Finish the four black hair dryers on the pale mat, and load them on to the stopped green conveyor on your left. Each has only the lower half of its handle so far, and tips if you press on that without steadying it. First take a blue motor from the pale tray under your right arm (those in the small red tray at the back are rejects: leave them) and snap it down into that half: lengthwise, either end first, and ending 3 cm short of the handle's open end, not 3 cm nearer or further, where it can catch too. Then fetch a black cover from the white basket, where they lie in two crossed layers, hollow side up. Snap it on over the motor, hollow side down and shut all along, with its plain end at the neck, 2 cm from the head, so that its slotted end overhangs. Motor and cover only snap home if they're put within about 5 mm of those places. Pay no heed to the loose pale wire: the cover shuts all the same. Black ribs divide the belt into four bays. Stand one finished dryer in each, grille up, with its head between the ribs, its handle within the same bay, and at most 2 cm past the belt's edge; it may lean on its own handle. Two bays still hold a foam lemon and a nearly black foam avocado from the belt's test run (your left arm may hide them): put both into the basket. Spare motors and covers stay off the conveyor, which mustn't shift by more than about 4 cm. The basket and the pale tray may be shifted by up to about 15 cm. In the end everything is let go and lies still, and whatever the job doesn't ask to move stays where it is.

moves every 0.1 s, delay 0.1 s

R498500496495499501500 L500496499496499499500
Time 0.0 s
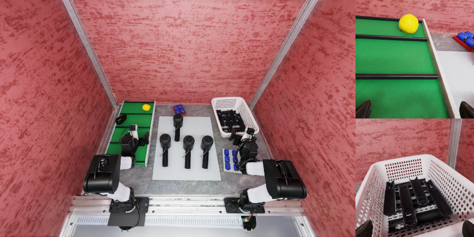C551 R603684374521509597598503479091 L440697377511530595599490492091

R496500493489498502500 L500491497493499498500
R492496486484497503500 L510484498487499494500
R488494482481496504500 L521477501484499490500
R483505479474495506500 L538483499475500487500
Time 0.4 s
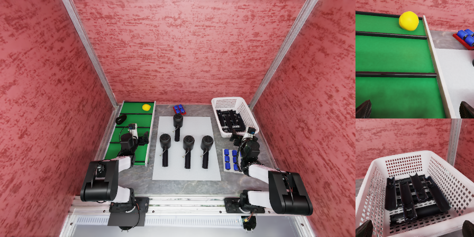C551 R603679371520516597598502480091 L442691377512536592599486492091

R480519477468494507500 L547495493467500485500
R478530474460493508500 L551505486459498487500
R477534469457493509500 L552509480455496489500
R475534461452494510500 L555508477454493494500
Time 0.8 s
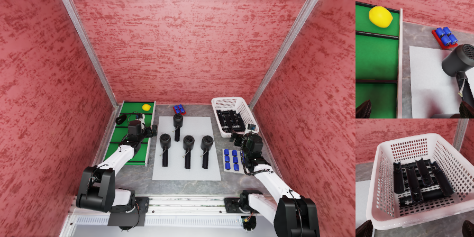C551 R598680367513544589599503484091 L461682379523557579595471493091

R474533453450494510500 L556509474453492498500
R474531446446495509500 L558510472454490504500
R474530439444496509500 L556510471456489508500
R474527434442498508460 L554518469460488513500
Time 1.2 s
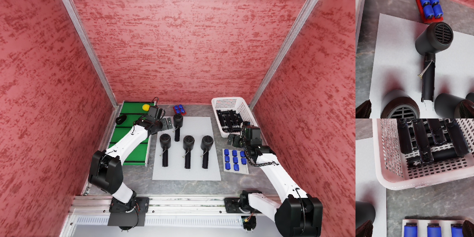C551 R591686359503579561599505488091 L486678379524581553595468506091

R476523430442499507460 L551524466463488517500
R478522431443500505472 L547533464468489520500
R480522432444501503492 L545537464472490522500
R484522438450502501500 L536538464479491521500
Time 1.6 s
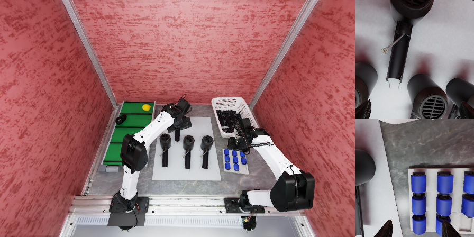C551 R585693348498598519599504488047 L508683375513594531597481517091

R487520445457502499500 L527536467484493519500
R492509459471502499500 L505524473489494515500
R495499473483501500500 L491511482492495512500
R497493484492501500500 L483502488495495509500
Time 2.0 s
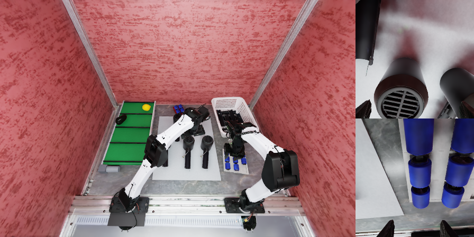C551 R581702336499598480599499486045 L522693367501598518598496521091

R498492488495501500500 L484499495498496507500
R498493490495501500500 L486503496498497506500
R498493490495500500500 L487504496498498506500
R498494491496500500500 L489504496498498505500
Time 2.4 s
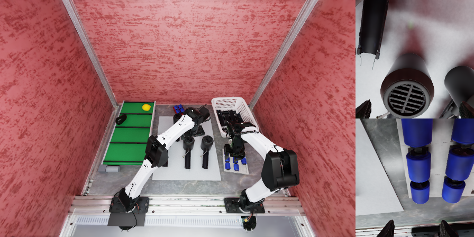C551 R581702335498598478599498485045 L521692367498598518597498523091

R499496493497500500500 L492503497498499504500
R499498495 L495502498
R500499498 L498501499
hold
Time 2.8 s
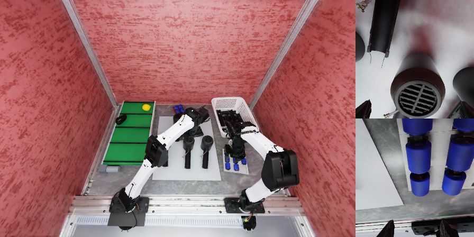C551 R581701333498597475599498485045 L518692366494599516597502524091

L502501501
L502501501
L502501501
L502501501
L502500501
L502500501
L502499501
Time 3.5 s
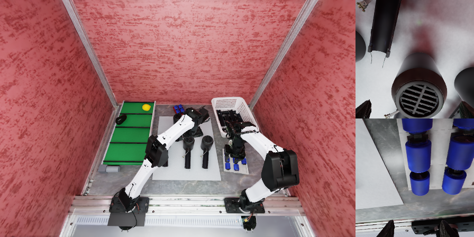C551 R581701333498597475599498485045 L518692366493599515597503524091

hold
hold
hold
hold
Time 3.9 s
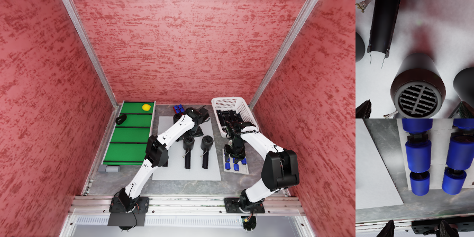C551 R581701333498597475599498485045 L519692366494599516597502524091

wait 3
R502511503502497500500 L504508505502499498500
R505522505503495500500 L508516510504498496500
R507531501502495500500 L505529509503498497500
R508536497500495499500 L502530508503498497500
R506534497499497499500 L501521507503498496500
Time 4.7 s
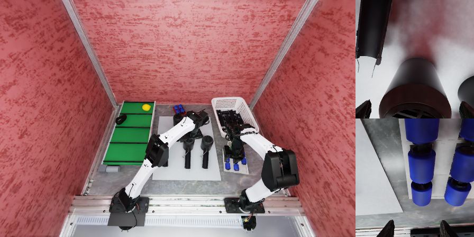C551 R581707333498597478599499489045 L519705366491599513597505525091

R506531499 L501511507504499495500
R505527498498499498500 L503496507505499495500
R505524496497499498500 L503489505505499495500
R505518495496499498500 L504484503504500496500
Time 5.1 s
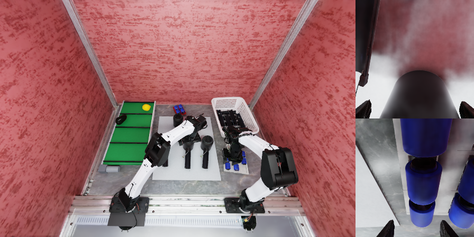C551 R581712333498598479599500490045 L518711367491599513597505526091

R505513495496500498500 L502484501503500496500
R505510494496500498500 L501484500503500497500
R505509493496500498500 L501485499503500497500
R505508493496500498500 L500486499502500498500
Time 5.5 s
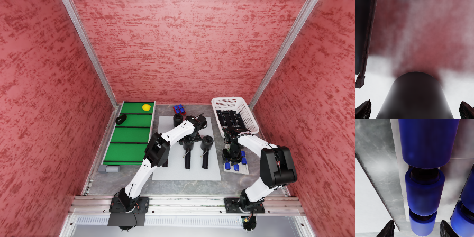C551 R581714334498598479599500490045 L519710368493599515597503526091

R505508492496500498500 L500491499
R505507493496500499460 L500499499500500500460
R504504495497500499460 L500503498499500501460
R501502498499500500473 L499504497498500501460
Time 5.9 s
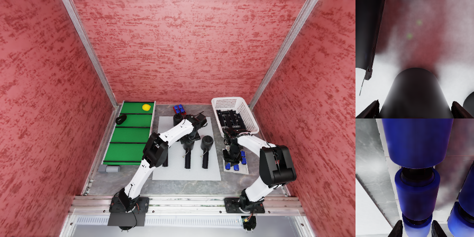C551 R582716333499597477599498490027 L519707368495598517597501526074

R500502498499500500473 L498504497498500502460
R500502498499500500473 L497496496497500502460
R500501498 L497489495497501502490
R500501498 L500481494497507502490
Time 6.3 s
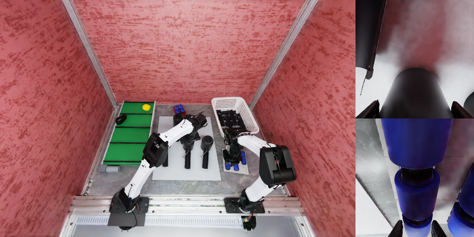C551 R582716333499597477599498490027 L518706367494599516597502526074

R500501498 L505478494497514501490
R500501498 L506482484494528503490
R499501498 L506488473491541505490
R499501498 L507492465490551506490
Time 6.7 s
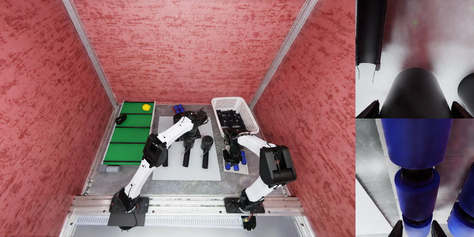C551 R582716333499597477599498490027 L519699367496599516599502513074

R499501498 L509488462491556505490
R499501498 L509483463492559503490
R499501498 L508478465493560501490
R499501498 L507477467494560499490
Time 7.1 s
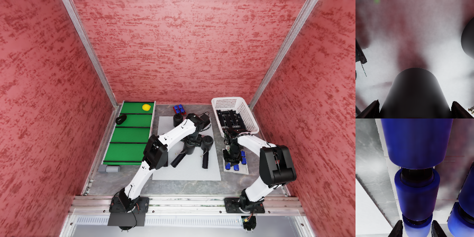C551 R582716333499597477599498490027 L522697358497600508590506456074

R499501498 L505480466494560499490
R499501498 L505484465494561499490
L506486465494561499490
L506488465495561497490
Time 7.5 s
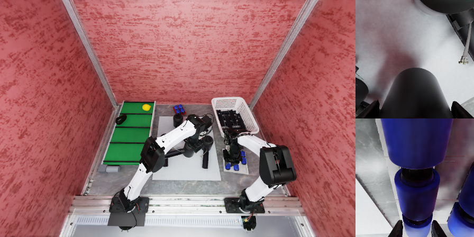C551 R582716333499597477599498490027 L523693351500600504552503415074

L506489465495561496490
L507491466496561495490
L510491469498561492490
R500500496497500500490 L510495468497561492490
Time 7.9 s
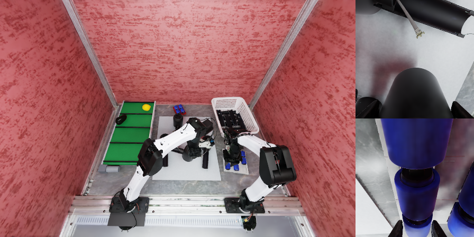C551 R582716333499597477599498490027 L524692342501600498498498400074

R500499494496500500490 L509497468497561491490
R500484494497501500490 L508501468497561490490
R499469494 L507505467497561490490
R492452503498501501490 L505509466497560489490
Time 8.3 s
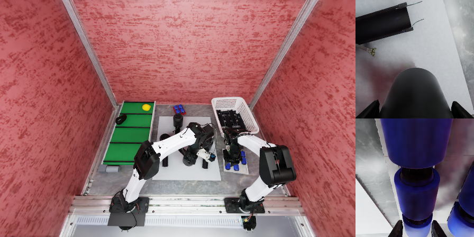C551 R582715331500597474599498490027 L525694333502600492445495417074

R484438516 L505513466496559488490
R472432531505501503490 L502518468496551489490
R462434536506500504490 L501520471495543490490
R451444536505499505490 L504518479496529492490
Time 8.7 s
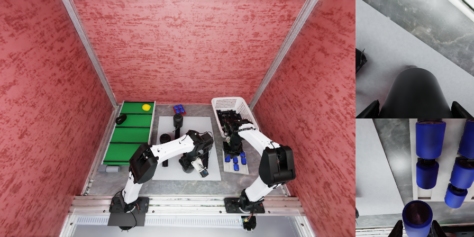C551 R577699341499598480600499491027 L523700324501599487414494449074

R445450535505499506490 L507514487497518493490
R437458531505499507490 L510508493498510494490
R432463529506499508490 L509505494497506494490
R425474522505499509490 L508506494497504496490
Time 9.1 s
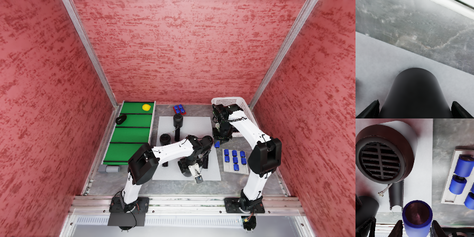C551 R560686356495599488600505496027 L523705321502599486406496465074

R421482517504499509490 L506509492496503497490
R419497506501499508490 L505510492496503498490
R420509499498498507490 L504511492496502498490
R438529483492499502490 L503511491496502498490
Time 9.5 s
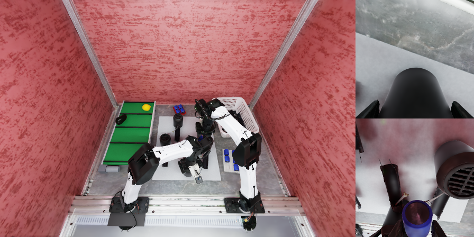C551 R532686362490599490599511503027 L523707321503599487406498466074

R454544473488499497490 L503513491495502499490
R478541472488501495490 L503512492495502499490
R493534478491501495490 L503511492495502500490
R497515489496502499490 L503511492495502500490
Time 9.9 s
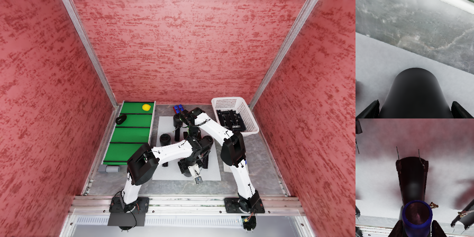C551 R523703353498597475600503505027 L523707321504599487406499466074

R495501497 L503511492495502500490
R492493502502502504490 L503511492495502500490
R492492502502502504490 L503511492495502500490
R492492502502501504490 L503510492495502500490
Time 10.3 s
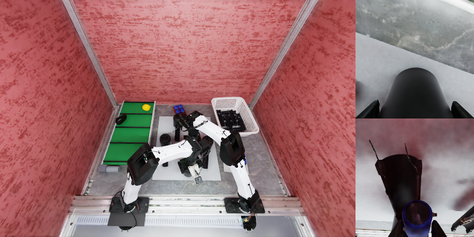C551 R524705352499596473600502504027 L523707321504599487406499466074

R492492502502501504490 L503510492495502500490
R494492501502501503490 L503510492495501500490
R496492500 L503510492495501500490
R497492500 L502510492495500500490
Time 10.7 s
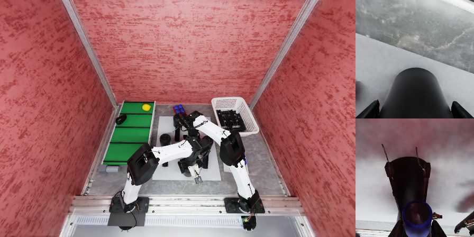C551 R523705352497596474600504503027 L523707321504599487405499468074

R498492499 L502510492495500500490
R498492500 L502510492495500500490
R498492500 L501510492495500501490
R499493500 L501510491495500501490
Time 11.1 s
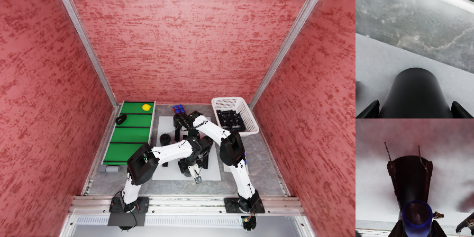C551 R522705352496597474600504503027 L523707321504599487405500468074

R500495499 L501510491495500501490
R501497499 L501510491495500501490
L501510491495500501490
R501501499 L501510491495500501490
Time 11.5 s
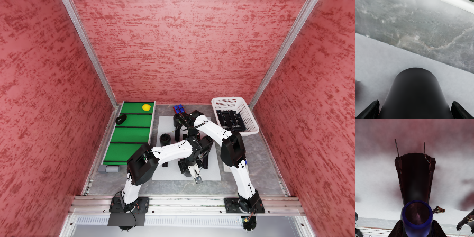C551 R522703352495597476600505503027 L523707321504599487405500468074

L501510492495500501490
L501510491495500501490
L501510491495500501490
R501502500 L501510492495500500490
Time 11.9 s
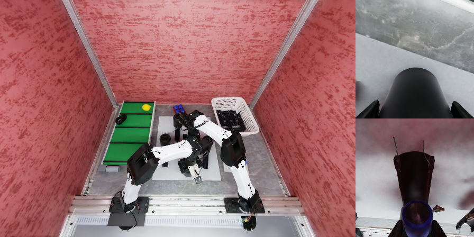C551 R522703352496597475600505503027 L523707321504599487405500467074

R501502500 L501510492495500501490
R501502500 L501510491495500501490
R501502500 L501509491496500501490
R500502500 L501509491496500501490
R500499502 L501510491496500501490
R500496503498501499490 L501509491496500501490
R499496508 L501509491496500501490
R498500511498502500490 L501510491496500501490
R499513510497502499490 L501510491496500501490
R499522508497502499490 L501509491496500501490
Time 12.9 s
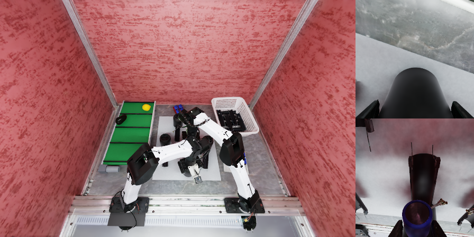C551 R520698355493597478600507503027 L523707321504599487405500467074

R502526504496501498490 L501510491496500501490
R503529502496501498490 L501509491496500501490
R504532501496501498490 L501510491495500501490
R504533501496501498490 L501509491496500501490
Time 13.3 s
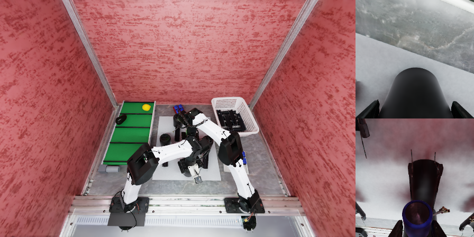C551 R520703355495597476600506503027 L523707321504599487405500467074

R503532502497501499490 L501510491496500501490
R503531502497501499490 L501510491496500501490
R503526502497501499490 L501509491496500501490
R502521501497501499490 L501509491495501501490
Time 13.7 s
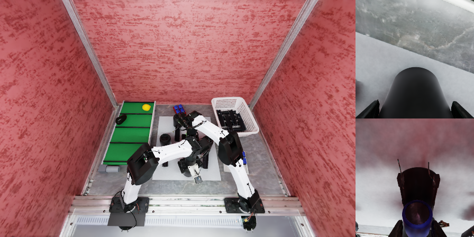C551 R521708356495597476600506502027 L523707322504599487406500467074

R502518499497501499490 L501509491495501501490
R502517498496501498490 L502509491496501501490
R502516497496501498490 L502509491496501501490
R502515497496500499490 L502509491496501500490
